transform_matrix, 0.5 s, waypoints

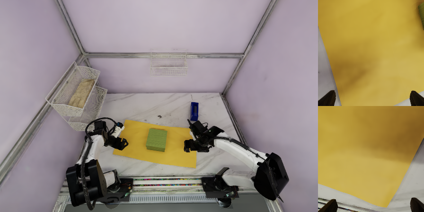R 177 -157 86, 5 20 -98, 6 -98 -20, 91. L 237 296 76, 32 -36 -88, -44 -88 20, 92. Camera -122 60 885, 63 -1 -78, -1 -100 1
right matrix: 0.997 0.062 0.053 0.177 0.050 -0.978 0.202 -0.157 0.064 -0.199 -0.978 0.086; gripper: 0.091
left matrix: 0.842 -0.437 0.315 0.237 -0.319 -0.876 -0.362 0.296 0.434 0.204 -0.877 0.076; gripper: 0.092

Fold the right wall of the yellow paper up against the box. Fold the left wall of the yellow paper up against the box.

right matrix: 0.968 -0.180 -0.175 0.149 -0.143 -0.969 0.201 -0.177 -0.205 -0.170 -0.964 0.068; gripper: 0.092
left matrix: 0.942 -0.169 0.291 0.233 -0.104 -0.969 -0.225 0.328 0.320 0.181 -0.930 0.063
